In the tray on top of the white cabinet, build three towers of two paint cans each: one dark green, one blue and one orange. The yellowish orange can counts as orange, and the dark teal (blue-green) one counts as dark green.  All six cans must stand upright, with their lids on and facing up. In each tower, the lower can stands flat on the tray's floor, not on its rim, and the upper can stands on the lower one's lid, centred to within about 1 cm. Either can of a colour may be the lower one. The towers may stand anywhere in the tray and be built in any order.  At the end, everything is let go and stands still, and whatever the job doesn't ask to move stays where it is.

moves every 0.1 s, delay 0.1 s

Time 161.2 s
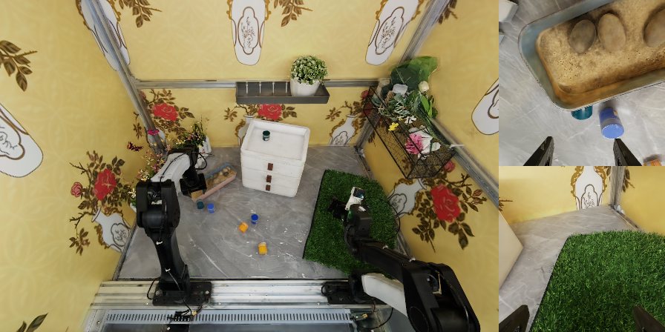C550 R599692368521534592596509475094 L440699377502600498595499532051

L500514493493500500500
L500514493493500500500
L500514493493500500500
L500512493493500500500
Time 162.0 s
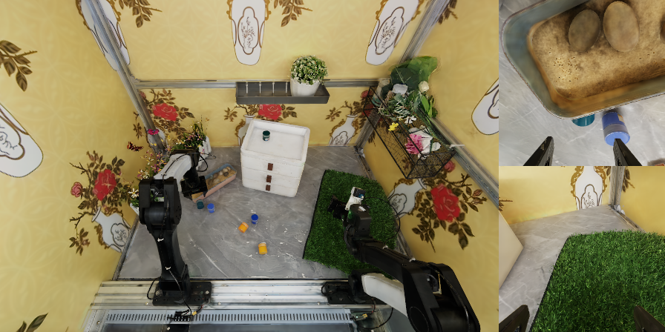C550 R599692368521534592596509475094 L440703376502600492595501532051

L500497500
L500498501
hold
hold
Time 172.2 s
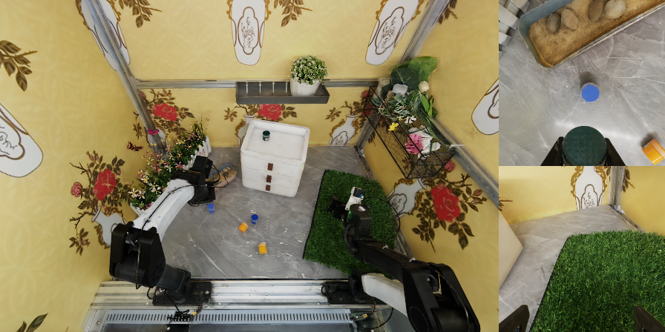C550 R599692368521534592596509475094 L454684364494593535599501516032

L550443527542506502490
L550438533544506499490
L551434539545507497490
L551430542546509495490
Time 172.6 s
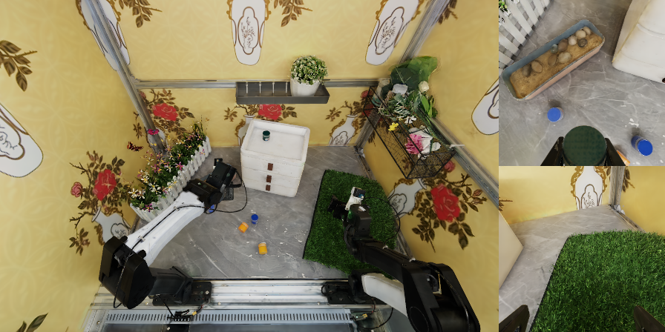C550 R599692368521534592596509475094 L473671368498576565600500502032

L551427545546511494490
L552426548546512493490
L553427553546514493490
L553428556546515494490
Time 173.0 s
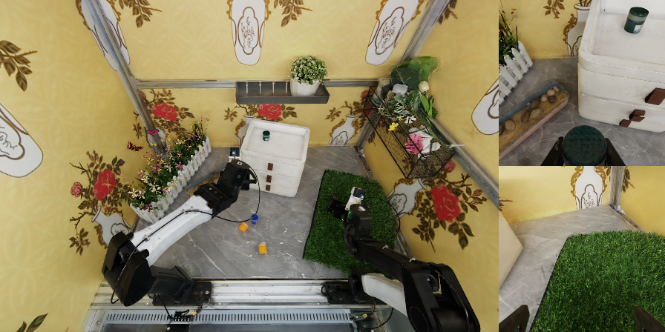C550 R599692368521534592596509475094 L490656380512546588599498488032

L547434555541513494490
L542436553536512493490
L531440544529509492490
L518447537523506492490
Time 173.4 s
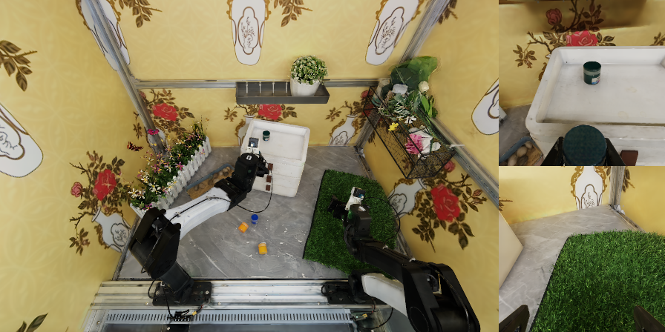C550 R599692368521534592596509475094 L507650397524522594597502475032

L508458524517503493490
L504468517513503494490
L501473509511502495490
L499474506510502495490
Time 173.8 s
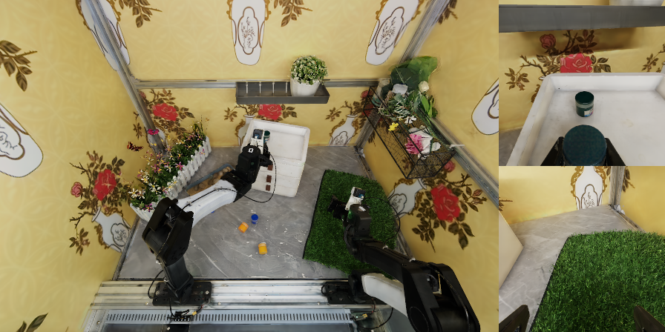C550 R599692368521534592596509475094 L511645404527513595596502473032

L498473504509501495490
L498474503509501496490
L498474503509501496490
L498475503509501496490
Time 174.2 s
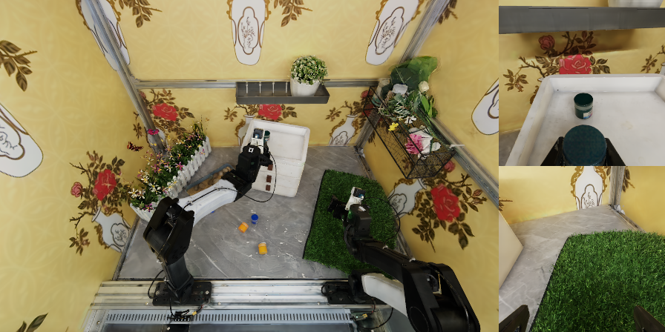C550 R599692368521534592596509475094 L511645405528512595596502472032

L498477503508501496490
L498481502507501496490
L499487500505501497490
L500492499
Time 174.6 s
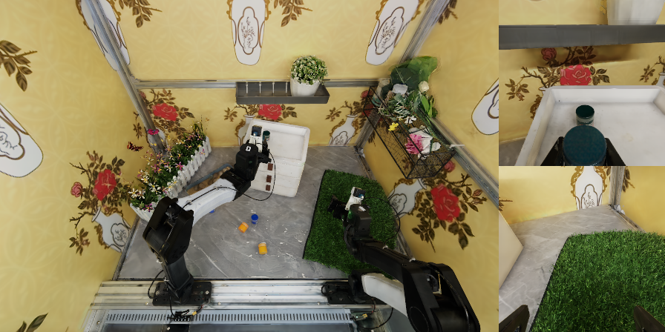C550 R599692368521534592596509475094 L510640406528505596596500472032

L500497499
hold
hold
hold
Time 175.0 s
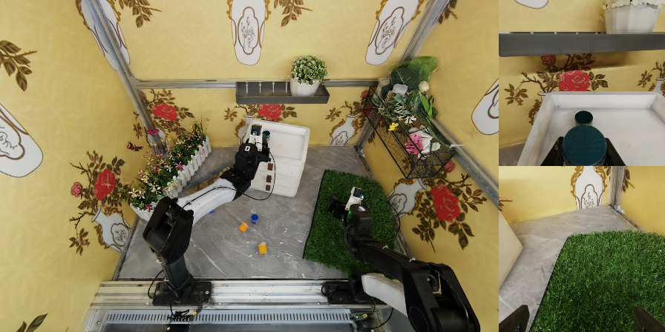C550 R599692368521534592596509475094 L511639406529503596596500471032

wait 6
L502501507
L504502515
L508502526
L512506535
L514514538497500502490
L515518538496501503490
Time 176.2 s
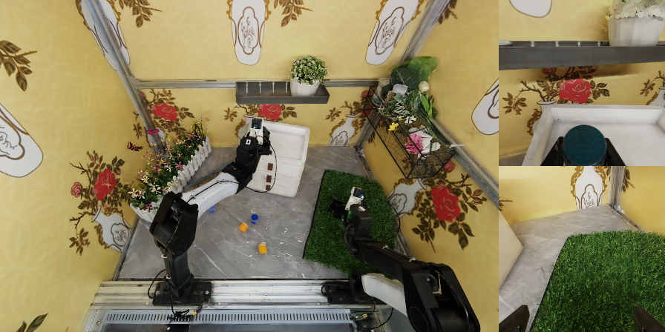C550 R599692368521534592596509475094 L512635413528500596596499472032

L515520537496501503490
L514520536497501503490
L512525529497501503490
L510529522496501503490
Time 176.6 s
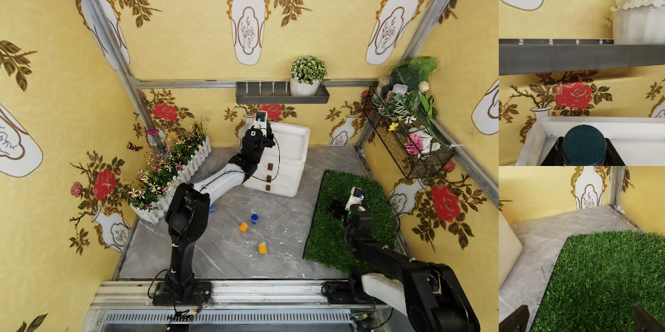C550 R599692368521534592596509475094 L515637424528500596596499472032

L508529513496501503490
L506525508497501502490
L505519505
L504517505
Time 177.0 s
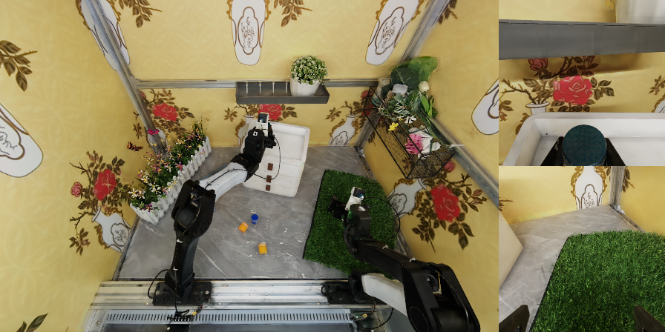C550 R599692368521534592596509475094 L517643428529503596596500471032

L503516505
L503516505
L503517505
L503517505
L503517504
L503515504
L502510502
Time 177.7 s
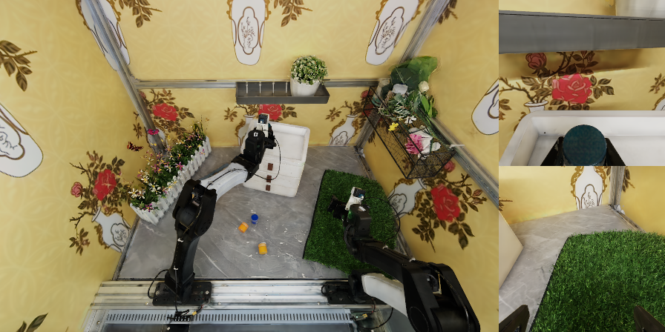C550 R599692368521534592596509475094 L517645428529503596596500471032

L501504500
hold
hold
hold
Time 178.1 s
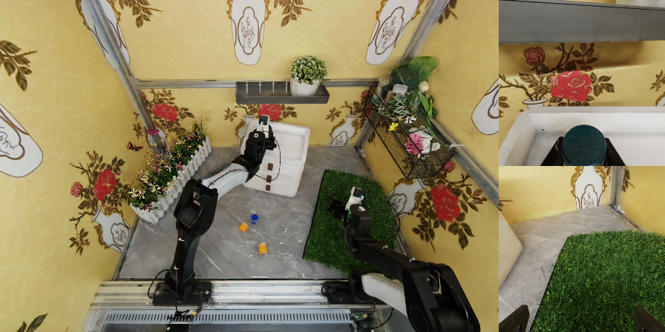C550 R599692368521534592596509475094 L518646429529504596596500471032

hold
R500500500500500500468 L500501500500500500521
R500500500500500500468 L500501500500500500521
R500500500500500500484 L500501500500500500519
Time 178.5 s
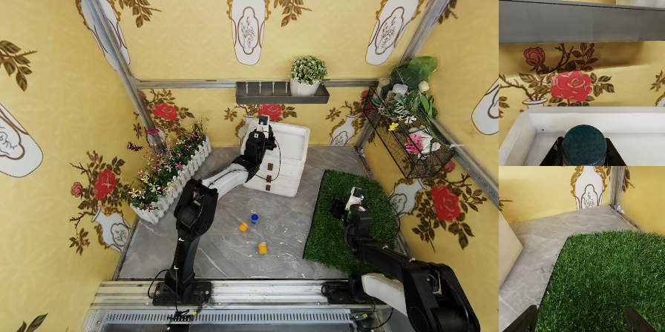C550 R599692368521534592596509475071 L518646429529504596596500471042

hold
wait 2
R491498498 L499491497
R482497496499500501500 L498482494
R465498491493501506500 L493471479
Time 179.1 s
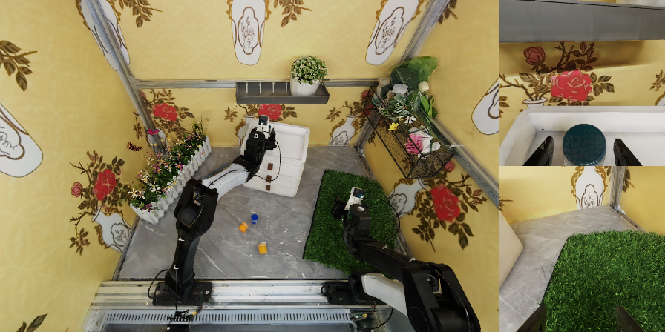C550 R597692367520534592597509476062 L518647429529504596596500471051

R455499487487503510500 L487460464
R444502482479507515500 L473462443499499501500
R441511476471511517500 L461465431500499500500
R441522469463514516500 L453481427498498500500
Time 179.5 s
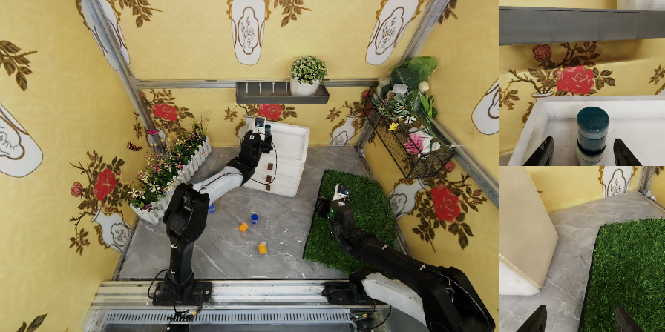C550 R576688366508545589596519482062 L512644419529508595596501471051

R445530465458516514500 L450495432496498501500
R447530463456516512500 L445504440493497501500
R446528462455515511500 L441508445491496501500
R443525462454513511500 L434508449488495501500
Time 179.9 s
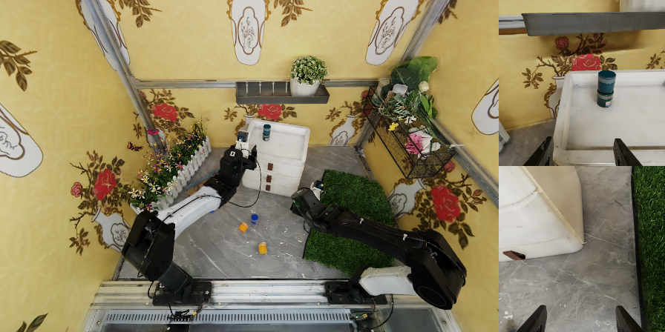C550 R550692361502575567591527467062 L495644397527513595596503472051

R441523461453511510500 L432508450485495501500
R441520462452509509500 L433511450481494502500
R441518461451506509500 L434518449477494503500
R441515463451504508500 L442526452474495503500
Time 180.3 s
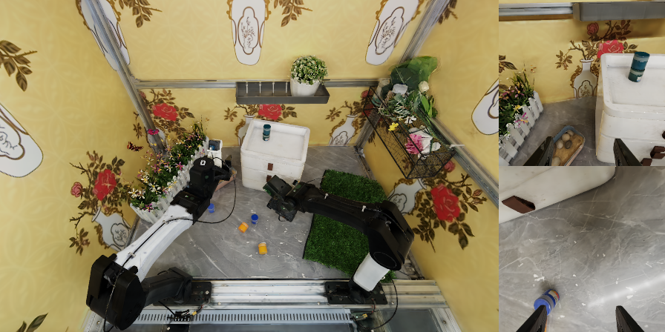C550 R526696357492595531583524450062 L472642383519522596598501480051

R442513464450502508500 L448533454473496503500
R448510468453500506500 L464532460477498502500
R455508471456498505500 L474525465483500501500
R472509477465498502500 L486514472490502500500
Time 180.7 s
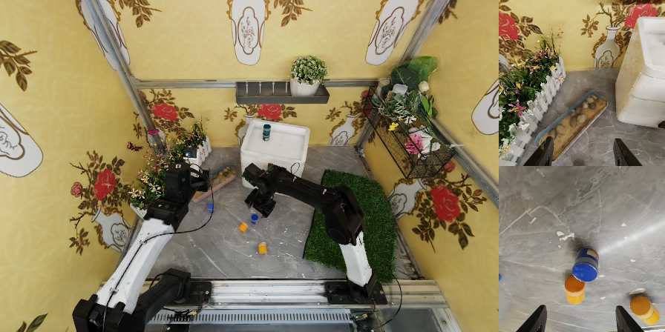C550 R503700356478597493580514442062 L454649372511542590599501488051

R485511482472499499500 L491510478494502500500
R500512481480499496500 L498508485495502500500
R508512483486499495500 L500506489496502500500
R512509484490499494500 L500502492
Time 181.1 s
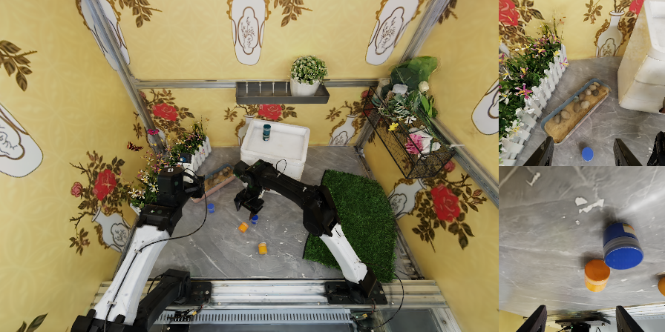C550 R493703354473592473581506441062 L450652368511547588599500487051

R512507487492499495500 L500501493
R512507488493499495500 L499500493
R512507489493499494500 L499499494
R512507490493499494500 L499498494
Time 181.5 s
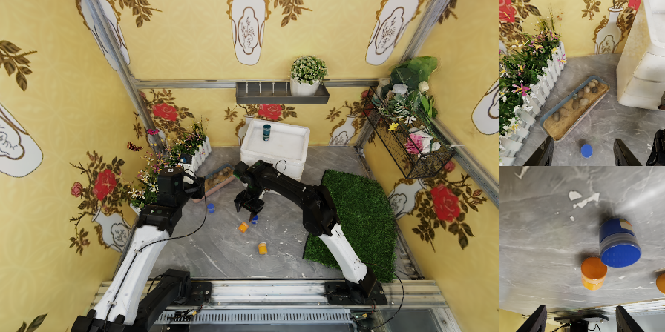C550 R493703353473592471581505441062 L451653367512548587599500486051

R512507490493499495500 L499497496
R510506492494500495500 L499498498
R507504495496500497500 L500498500
R504503497498500498500 L500498501
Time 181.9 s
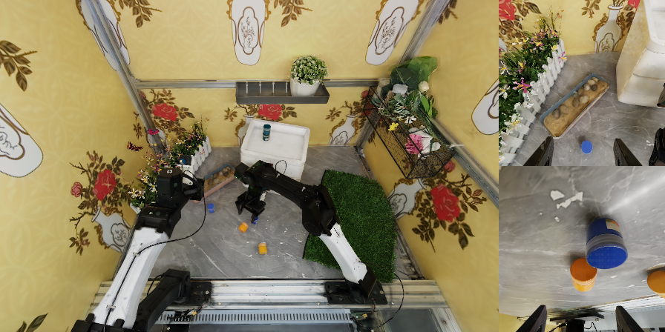C550 R495704351476591467581500442062 L450653366512549586599500486051

R501501498 L500498501
R500501500 L500498501
L500498501
L500498501
L500498501
L500498501
L500498501
L500498501
R496509497 L500498501
R492518493 L500498501
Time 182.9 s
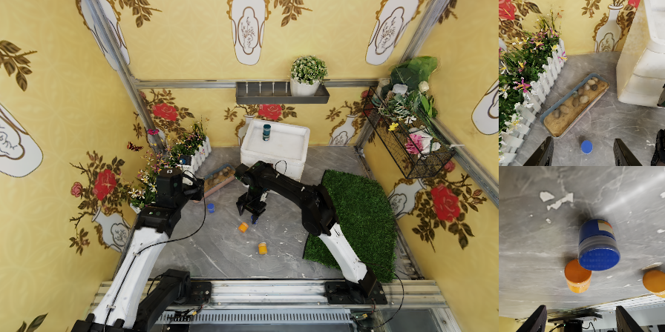C550 R496705351477591465581498442062 L450653366512549586599500486051

R488527491 L500498501
R484530491 L500498501
R481526491
R482523492
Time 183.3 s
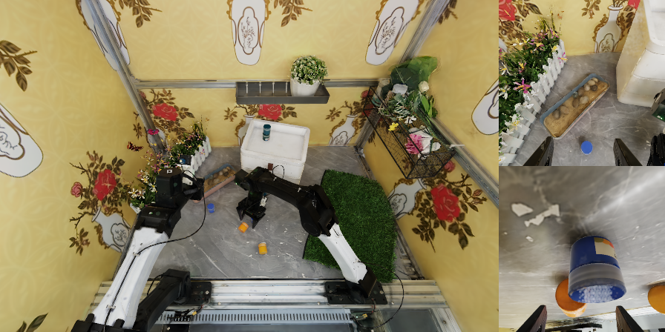C550 R496713348479591464581496442062 L450652366512549586599500486051

R486515495502501502500
R489510498502501502500
R491505499
R492503498
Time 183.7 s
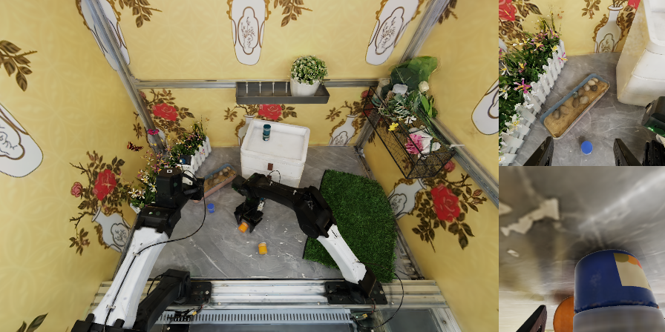C550 R493717347478591465581497442062 L450652366512549586599500486051

R494502497
R495502497
R496502497
R496502497
R496502497
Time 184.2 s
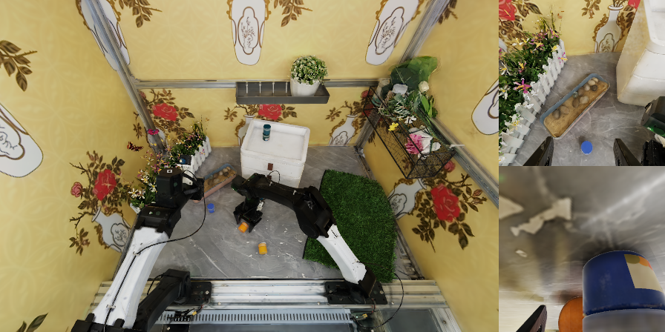C550 R492718347477591466581498441062 L450652366512549586599500486051

R497502498
hold
hold
hold
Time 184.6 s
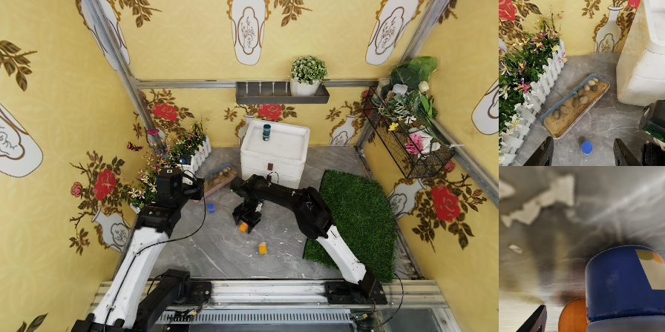C550 R491718346477591466581498441062 L450652366512549586599500486051

hold
R501499500500500500460
R501499500500500500460
R501499500500500500460
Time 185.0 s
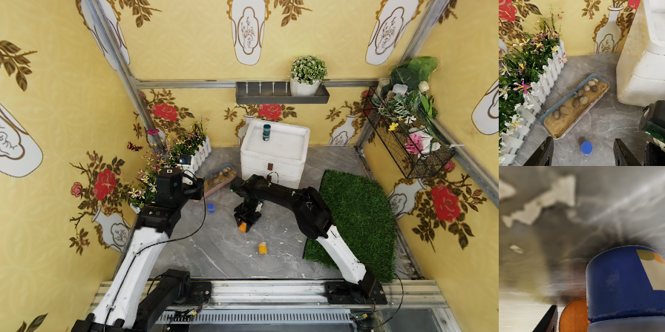C550 R491718346477591466581498441038 L450652366512549586599500486051

R501499500500500500469
R501499500500500500469
R501499500500500500469
R501490501
R502481501
R504461503506500500490
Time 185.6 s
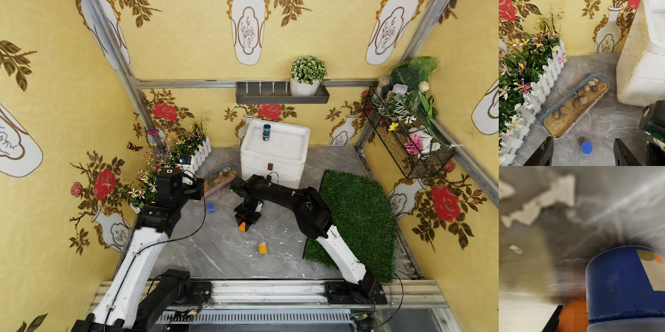C550 R491718346477591466581498441032 L450652366512549586599500486051

R504443506513499501490
R506423510526498502490
R507406513537496504490
R511400514544496505490
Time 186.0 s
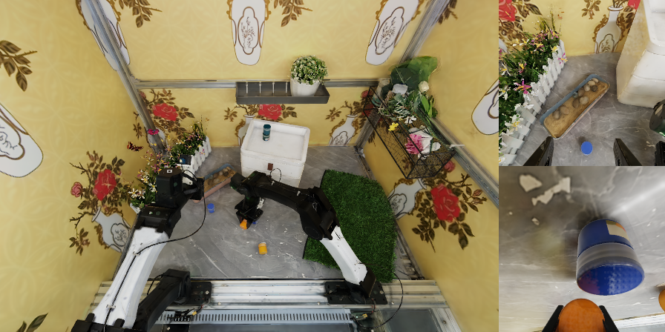C550 R493708347480595475582503443032 L450652366512549586599500486051

R514406519546496505490
R519415528548496503490
R522419535548496502490
R526418542549494501490
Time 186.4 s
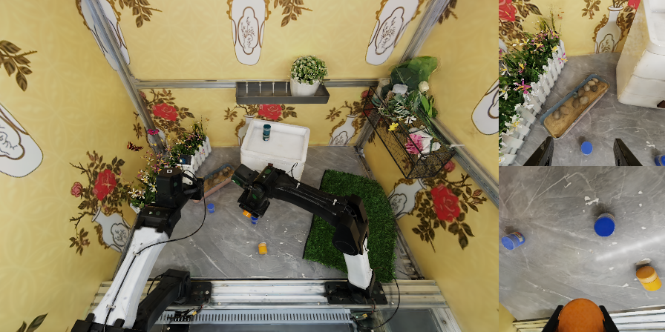C550 R498681348477596513585526454032 L450652366512549586599500486051

R529414546550493501490
R533413552550491499490
R537413557549491497490
R541419565547490493490
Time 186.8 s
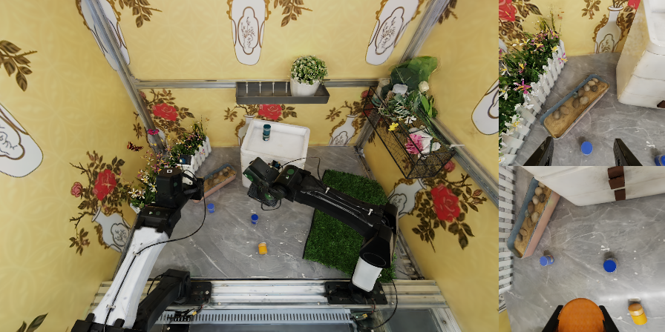C550 R507662358475584547589539477032 L450652366512549586599500486051

R545425570546490490490
R545434574543489486490
R542439574541488483490
R538447578538488480490
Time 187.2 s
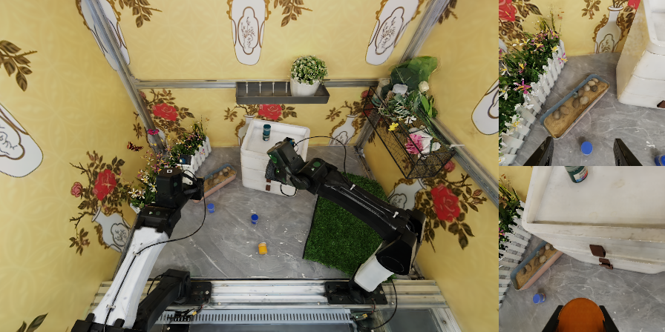C550 R522650377478567571595532499032 L450652366512549586599500486051

R535454578536488477490
R524465573530490479490
R513480569524491481490
R502486556518493488490
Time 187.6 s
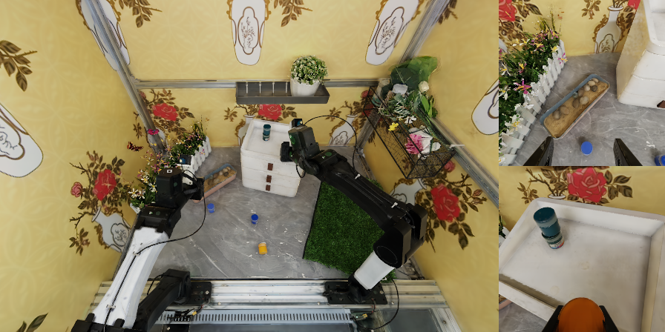C550 R536646400486553584599508512032 L450652366512549586599500486051

R497480545515494496490
R494466532515496502490
R495458525515497505490
R496458517514498505490
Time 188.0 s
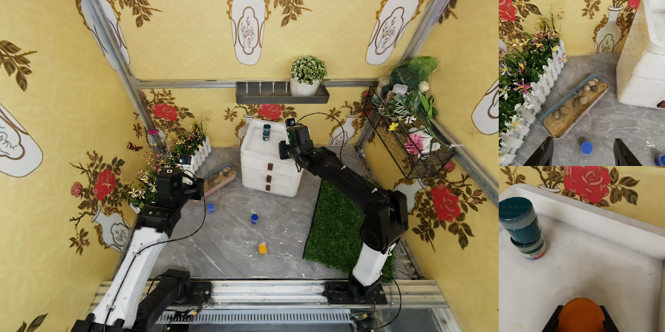C550 R536653411486553584598497518032 L450652366512549586599500486051

R496462513513499505490
R498466511512500504490
R498467511511500505490
R498468510510500504490
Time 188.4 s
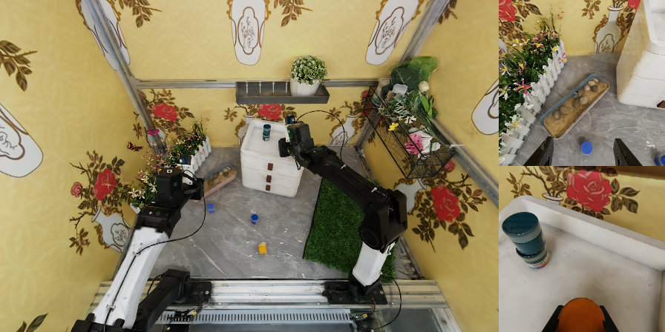C550 R536651412485551585598497519032 L450652366512549586599500486051

R499469510510500504490
R499471509509500504490
R500479506507501503490
R500487503504501502490
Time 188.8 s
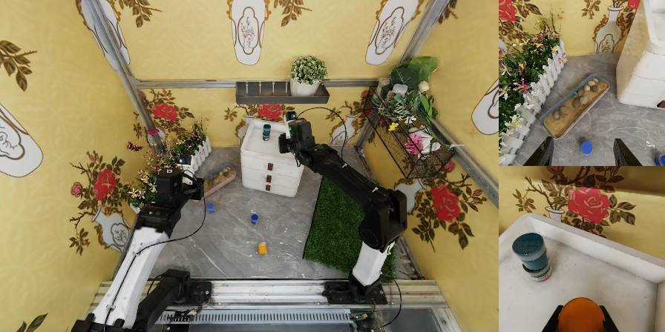C550 R535645414484545588598498519032 L450652366512549586599500486051

R500494501
R501498500
hold
hold
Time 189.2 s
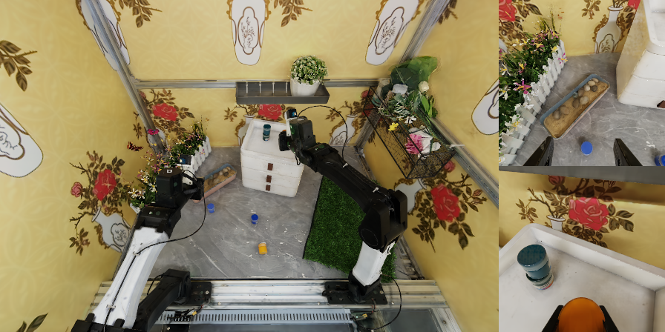C550 R535643415483542589598499519032 L450652366512549586599500486051

hold
R500500507
R499501514
R498507523
R499517527498500499490
R499529523
